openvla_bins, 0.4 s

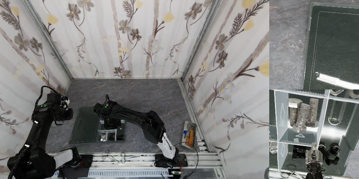R -137 258 787, -2 67 74, 98 -12 13, 4. L -438 182 793, -5 36 93, 99 -13 10, 20. Camera 887, 0 -64 -77

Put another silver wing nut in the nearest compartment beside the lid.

87 145 119 127 134 138 0 128 128 128 128 128 128 54
